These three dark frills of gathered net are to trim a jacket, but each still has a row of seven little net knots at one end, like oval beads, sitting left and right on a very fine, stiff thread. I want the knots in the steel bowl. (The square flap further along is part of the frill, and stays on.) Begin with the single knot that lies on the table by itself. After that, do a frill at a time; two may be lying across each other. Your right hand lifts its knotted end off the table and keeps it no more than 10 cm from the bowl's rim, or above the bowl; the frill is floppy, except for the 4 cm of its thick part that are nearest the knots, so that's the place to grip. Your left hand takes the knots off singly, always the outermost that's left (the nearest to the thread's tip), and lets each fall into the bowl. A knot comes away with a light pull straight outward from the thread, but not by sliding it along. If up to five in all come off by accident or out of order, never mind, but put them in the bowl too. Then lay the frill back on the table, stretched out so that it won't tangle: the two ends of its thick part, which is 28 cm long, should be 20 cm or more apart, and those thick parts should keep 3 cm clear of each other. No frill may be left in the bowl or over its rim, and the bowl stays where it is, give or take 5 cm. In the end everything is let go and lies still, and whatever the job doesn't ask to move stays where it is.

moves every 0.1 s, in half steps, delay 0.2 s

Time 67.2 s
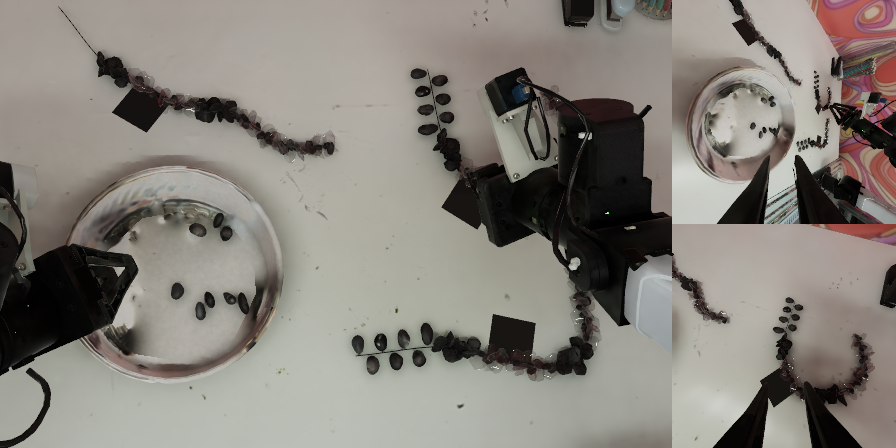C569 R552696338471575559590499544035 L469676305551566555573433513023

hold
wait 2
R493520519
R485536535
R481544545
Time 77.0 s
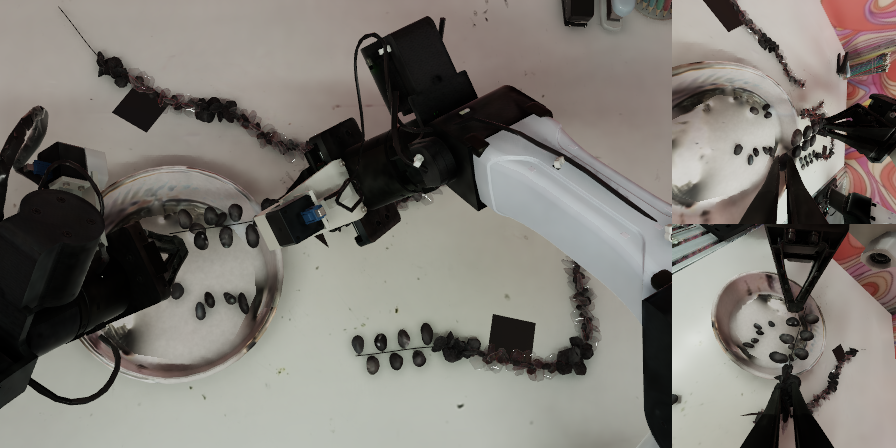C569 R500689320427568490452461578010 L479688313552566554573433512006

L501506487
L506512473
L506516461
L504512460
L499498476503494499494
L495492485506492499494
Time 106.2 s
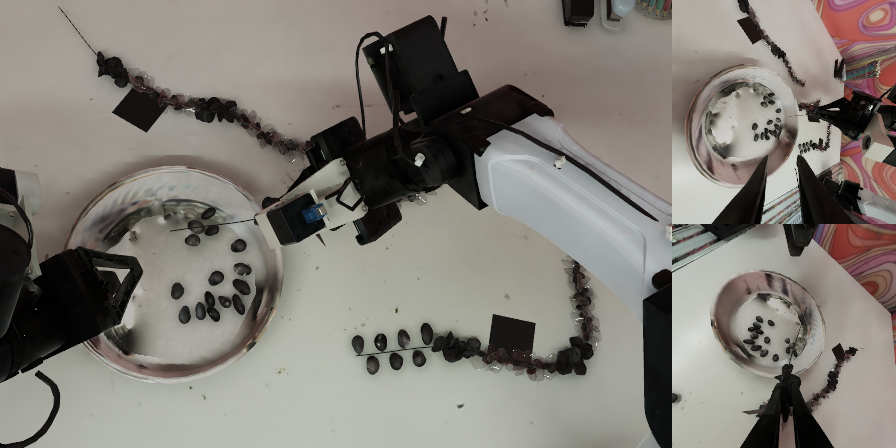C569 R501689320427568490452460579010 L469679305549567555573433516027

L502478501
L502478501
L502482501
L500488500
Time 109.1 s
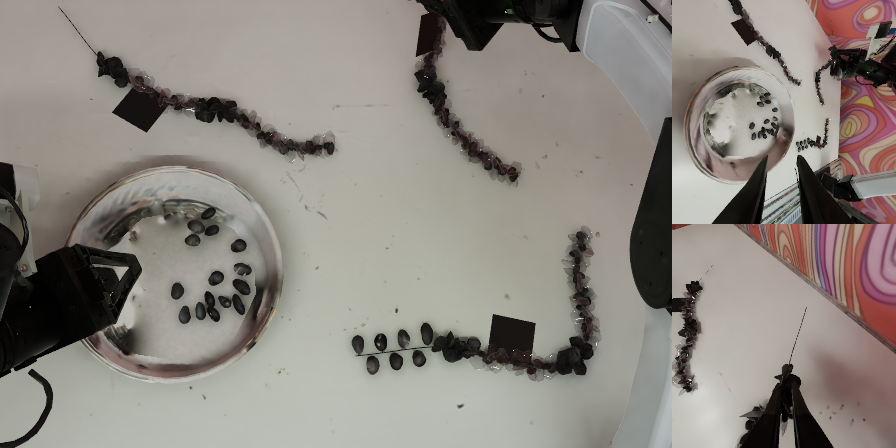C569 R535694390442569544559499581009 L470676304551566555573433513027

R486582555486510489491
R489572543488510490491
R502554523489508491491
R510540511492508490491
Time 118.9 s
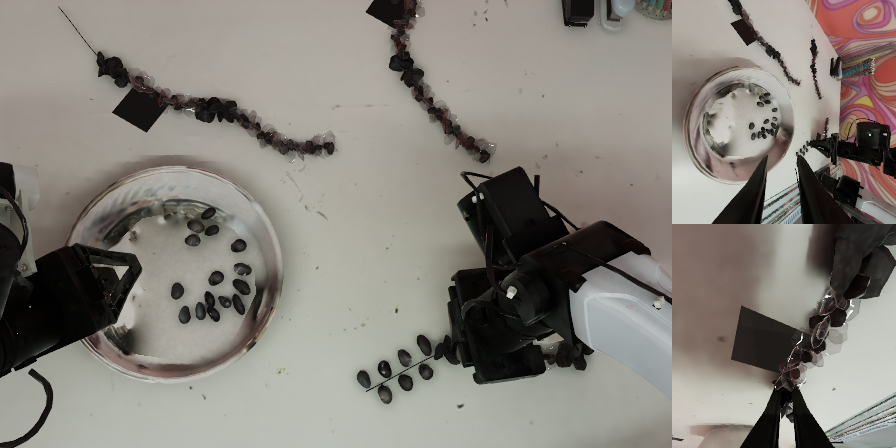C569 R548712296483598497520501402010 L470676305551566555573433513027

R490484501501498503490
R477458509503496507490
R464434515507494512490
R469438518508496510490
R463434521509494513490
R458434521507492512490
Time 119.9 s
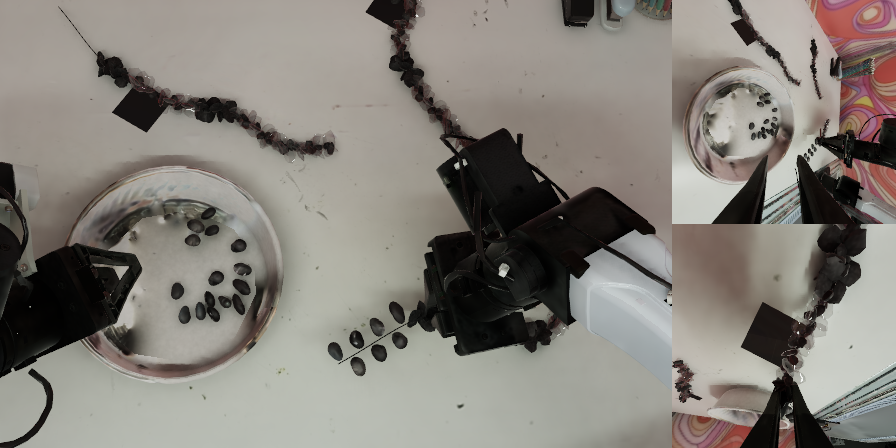C569 R537697302474597504527511404010 L470676305551566555573433513027

R433460545507492514490
R428466549509492515490
R428472553511494516490
R422476559513494518490
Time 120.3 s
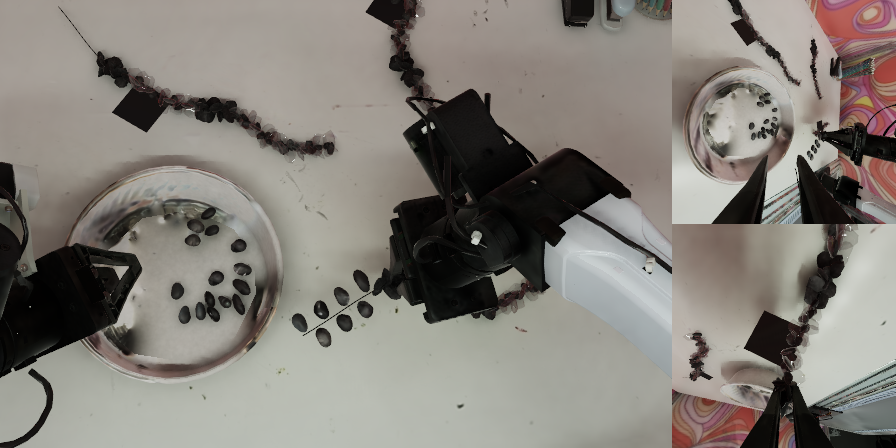C569 R528693308470595505531514406010 L470676305551566555573433513027

R418476564516494520490
R417476566516494520490
R418478564516494520490 L502502504497504508500
R424480558516496520490 L503502509496506514500
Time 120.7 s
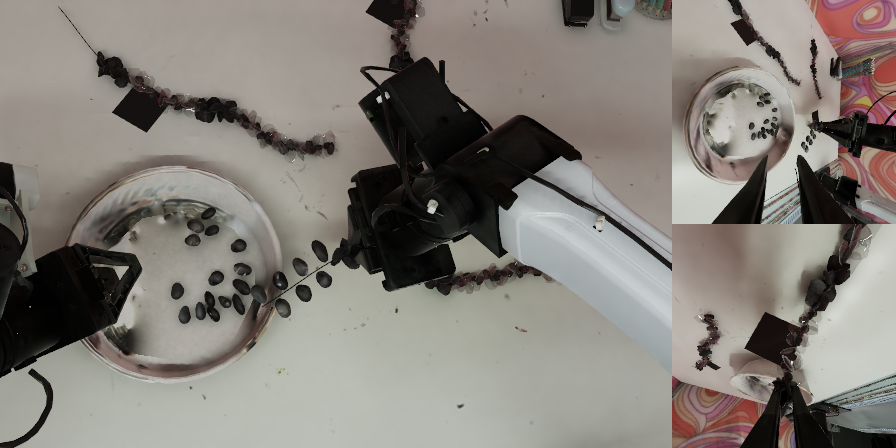C569 R518693316465593507533519408010 L470676305551566555573433513027

R433482552514496519490 L505502510494510520500
R443482544514496516490 L503508507494510520500
R453478536512498515490 L498516499494508520500
R458480532510498514490 L495514497494508520500
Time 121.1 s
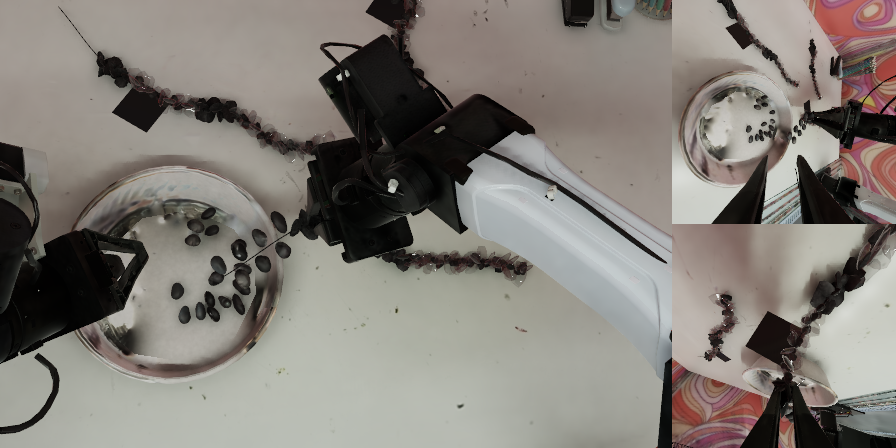C569 R510693322461591510534525409010 L471675307550569553576436512027

R460482529511498512490 L497514498494510520500
R463484528510496511490 L497514501494510520500
R465484525510496511490 L497516498494510520500
R467482526510496511490 L498516496494508520500
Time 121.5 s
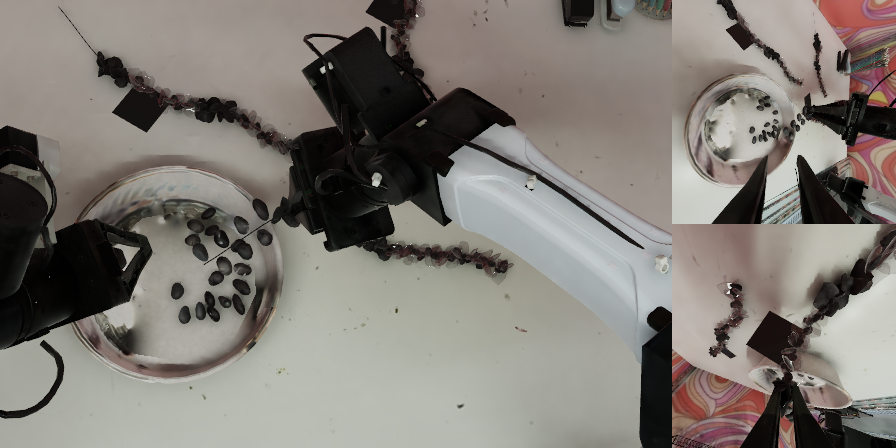C569 R506694324458590512534527410010 L472675308547572551580441510027

R465482525510498511490 L497514498494508520500
R465482525510496511490 L495514497494508520500
R470482521508498510490 L494514494496506517500
R477480521508498510490 L495514490497506512500
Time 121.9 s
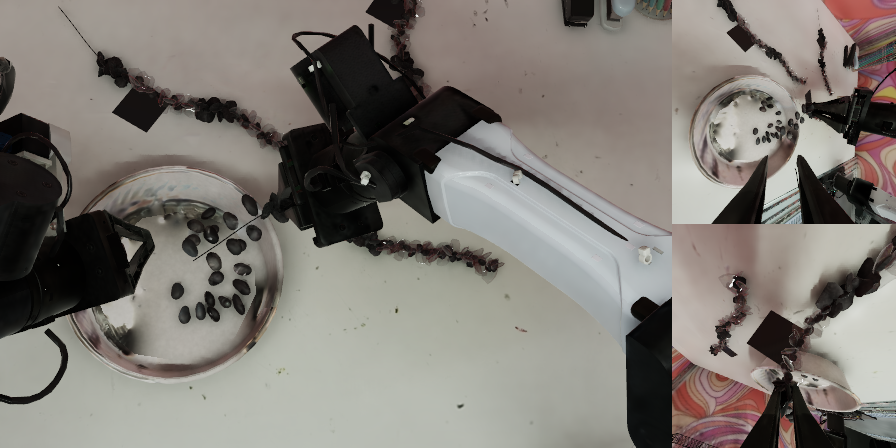C569 R503695326457589513534529411010 L472675310544576548583446509027

R481478519508498510490 L495514490496504509500
R482478517506498509490 L497514491496504509500
R482480517506498509490 L497514491496504509500
R482480517506498509490 L497512493497502508500
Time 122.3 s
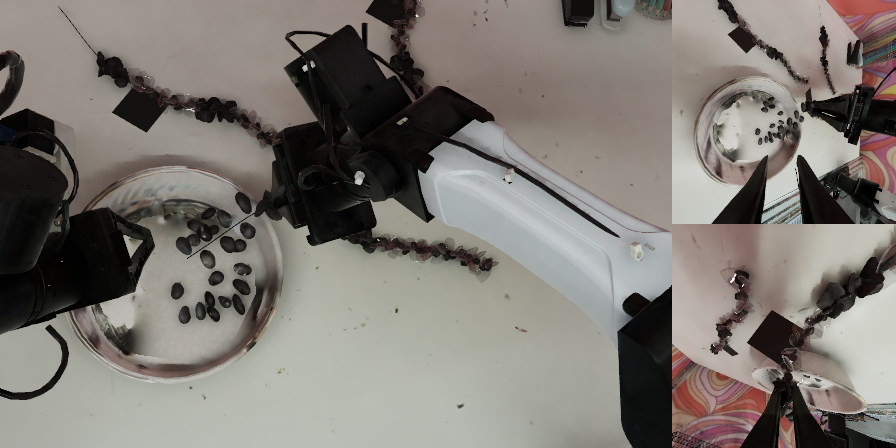C569 R502695326457589513534530411010 L472675310543577548585448508027

R486484515506498506490 L498506496
R492490509
R497496505
hold
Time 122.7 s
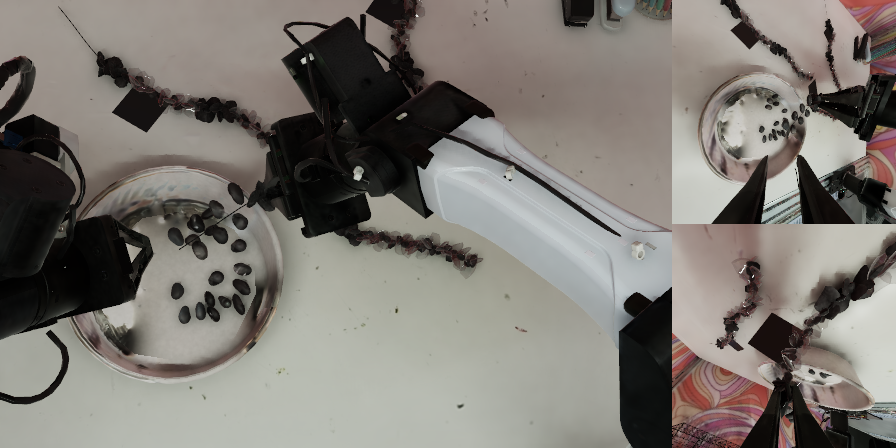C569 R500692328454587515534533412010 L471677309540579546587451508027

hold
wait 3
L513518513500500496500
L523530524500500493500
L527540532498500492500
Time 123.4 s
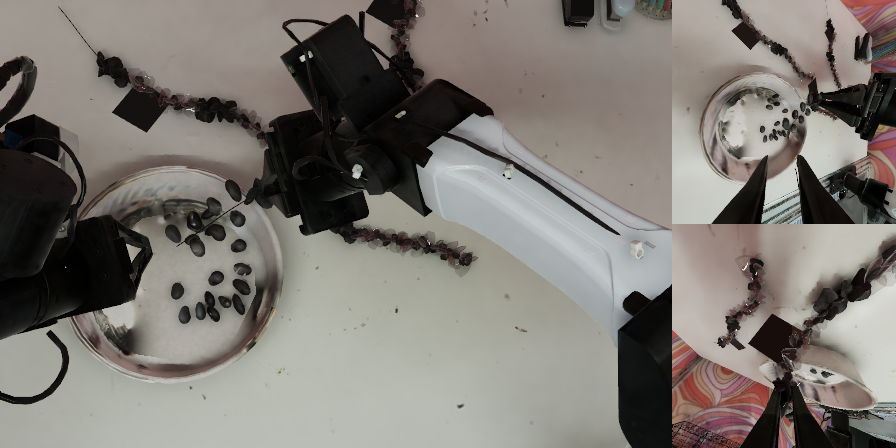C569 R500692328453587515534533412010 L471677309540579546587451508027

L527542529499498490500
L524534522500498488500
L521526518500498488500
L516516512499498490500
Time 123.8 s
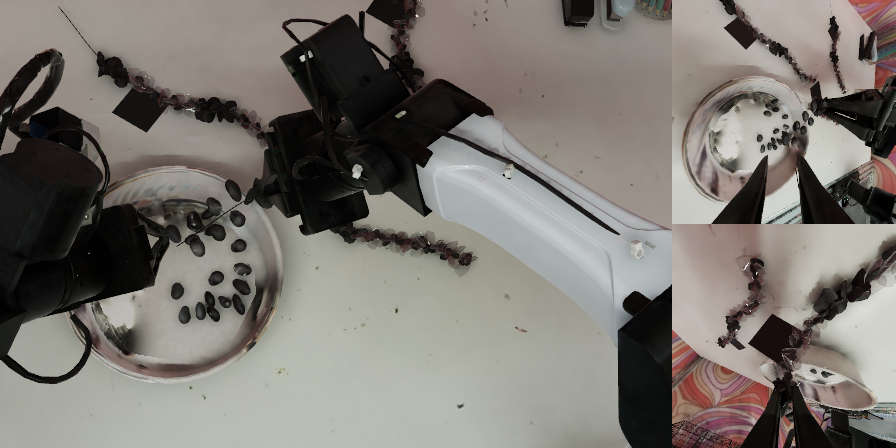C569 R500692328453587515534533412010 L474682314540579546587451508027

L513516509498498492500
L510518506498500492500
L510522506497500493500
L510524506497500493500
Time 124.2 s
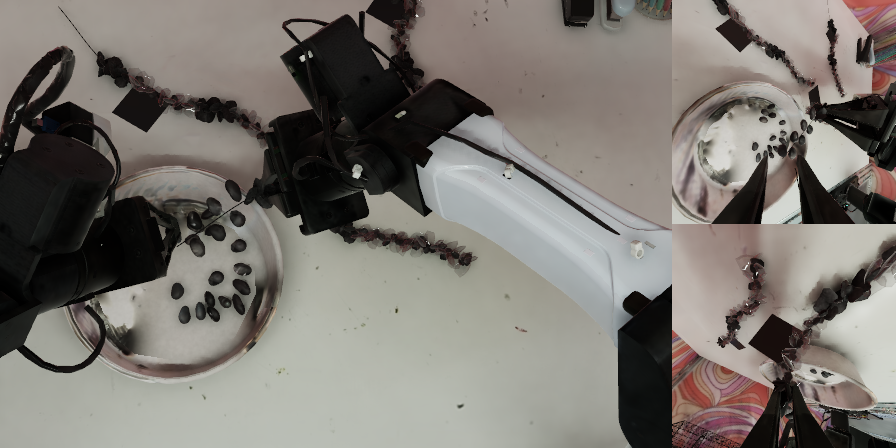C569 R500692328453587515534533412010 L476684316542577548586449508027

L510526506496500495500
L507522504496498495500
L504518500496498495500
L502514497497498493500
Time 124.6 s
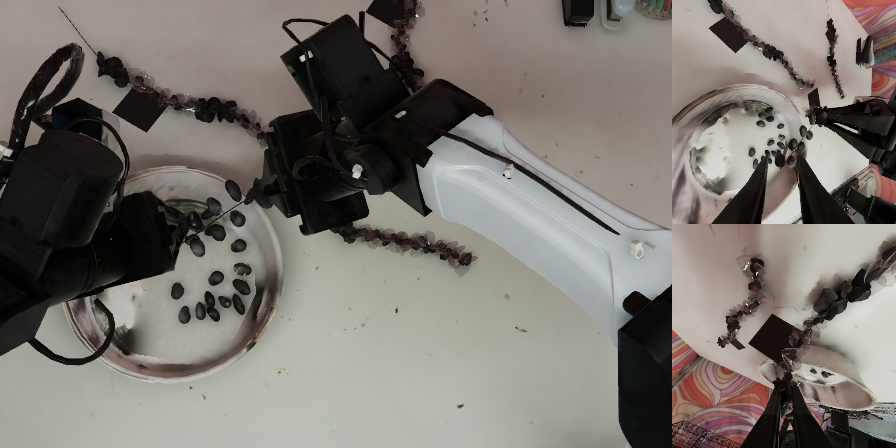C569 R500692328453587515534533412010 L478686318542577547586449508027

L500512496497498493500
L499514494496500495500
L502510494
L502502497
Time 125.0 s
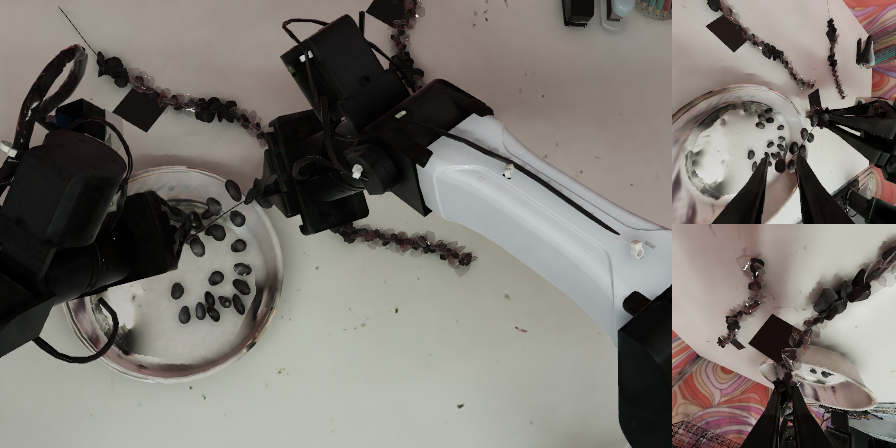C569 R500692328453587515534533412010 L478687317543577547585448508027

hold
hold
hold
hold
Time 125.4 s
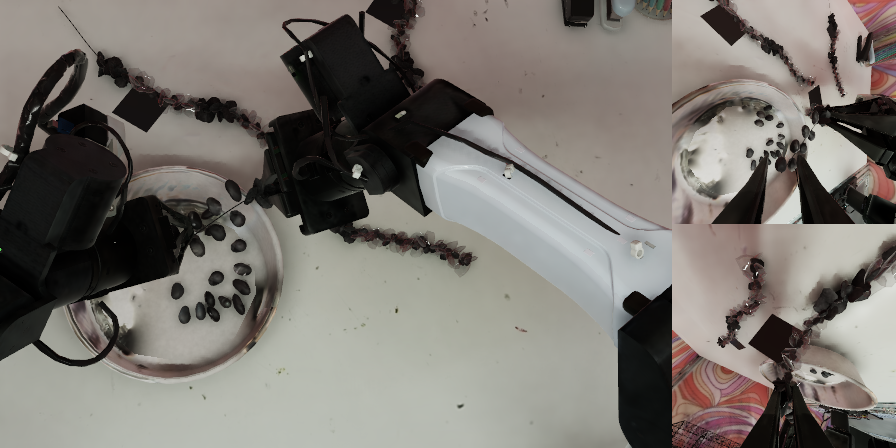C569 R500692328453587515534533412010 L479687317544577546584447508027

hold
L497500501500498500472
L497500501500498500472
L497500501502498501490
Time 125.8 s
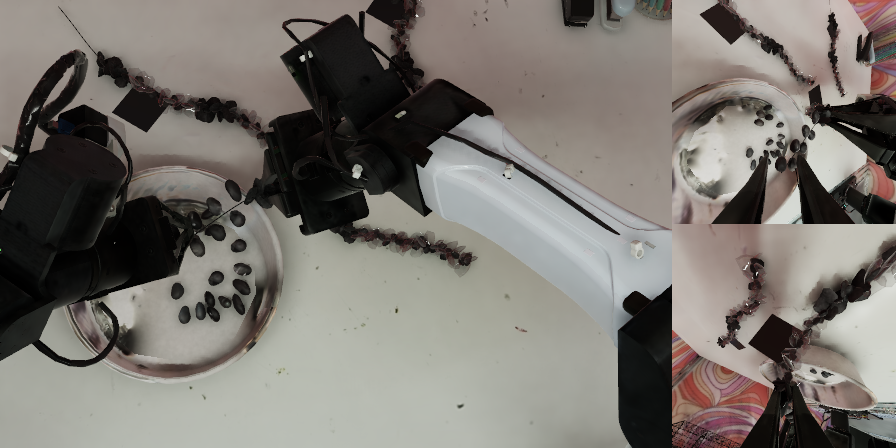C569 R500692328453587515534533412010 L478687317544577546584447508009

L499496502502500501495
L500498500502500501495
L502498501500500500495
L492492512
L483486522
L477482533
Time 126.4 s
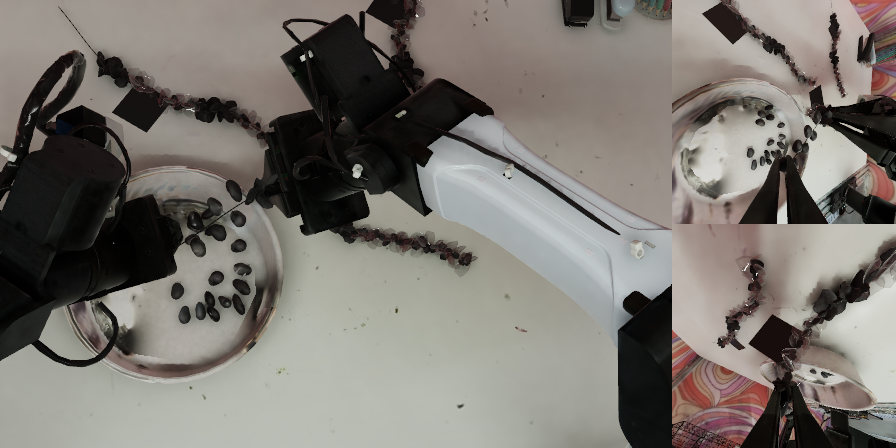C569 R500692328454587515534533412010 L478688317544577546584447509005

L473480538
L481484526501506503495
L489486514500508504495
L490474479501494498523
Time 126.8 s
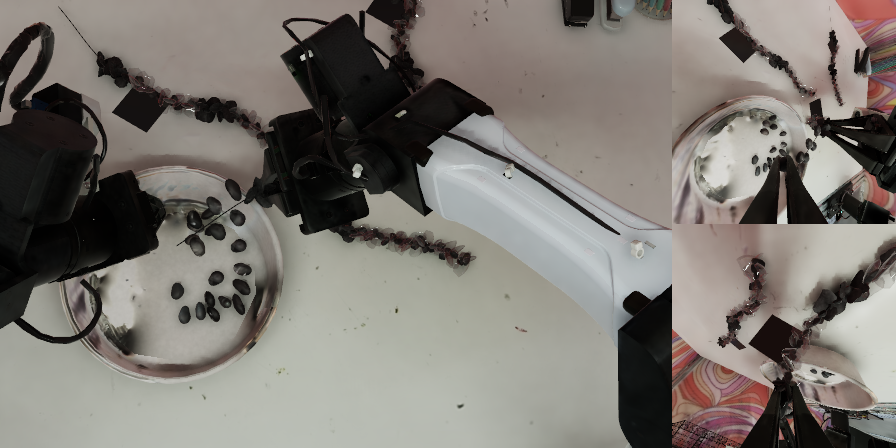C569 R500692328453587515534533412010 L473685323543576548583445511005

L489458455503480492523
L488458452504476491517
L503478440501470491500
L516508434495464492500
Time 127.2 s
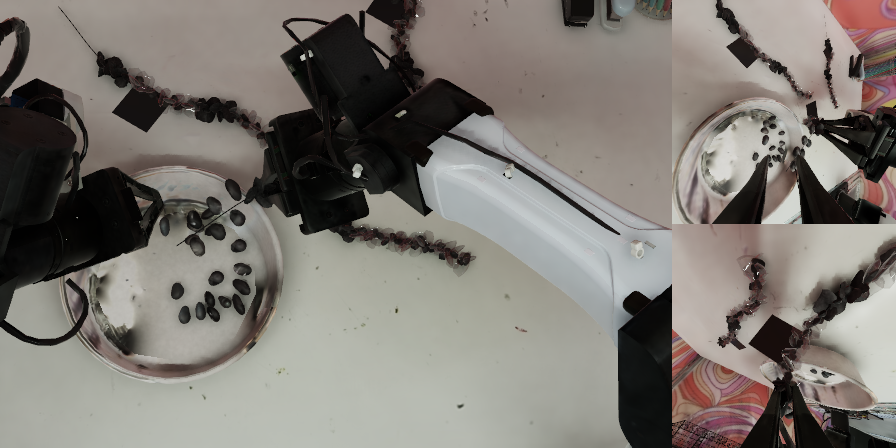C569 R500692328453587515534533412010 L472678318545572553580441513027

L524524425494462494500
L527532458499450490500
L524534492503442488500
L514532516504448491500
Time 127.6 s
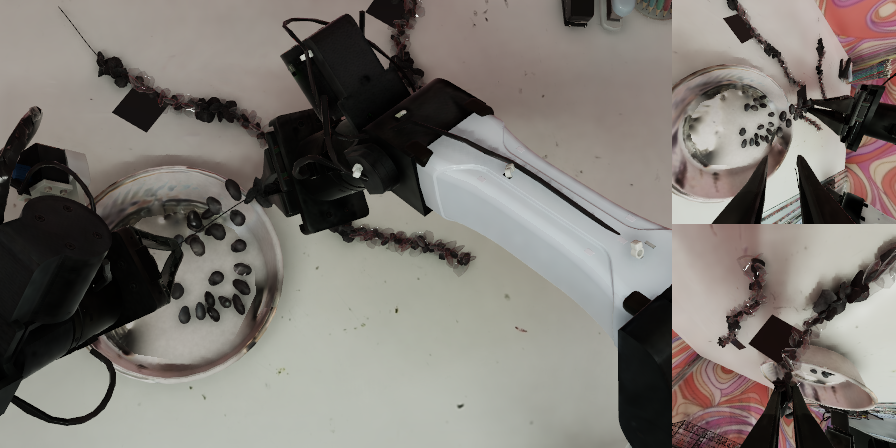C569 R500692328453587515534533412010 L479679306542570557575438521027

L506526532508452488500
L503516540509456487500
L503518540509462489500
L506518532508470491500
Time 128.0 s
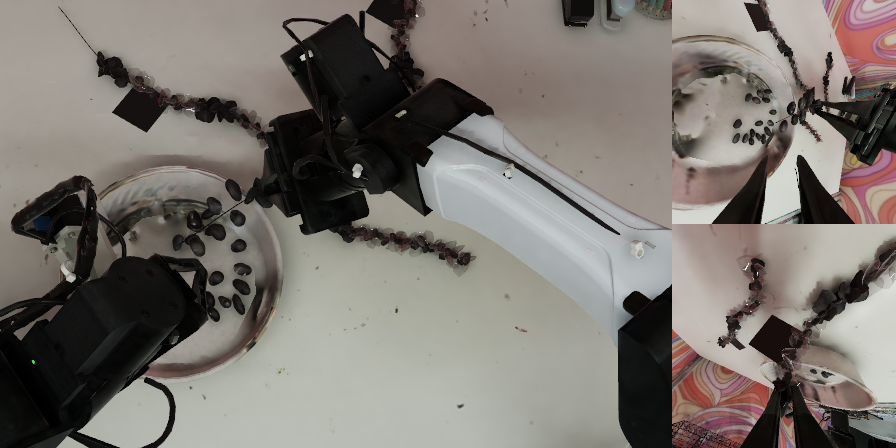C569 R500692328453587515534533412010 L481685307532569565566434537027

L504512524507478493500
L503510518505486496500
L504510517504490500500
L503516514503494502500
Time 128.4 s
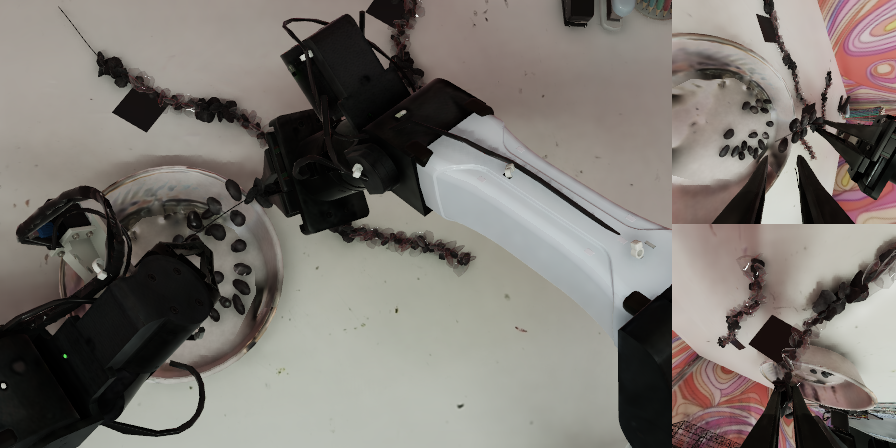C569 R500692328453587515534533412010 L483687311528566570558431542027

L503518514502496504500
L503518514
L501516510
L497514508
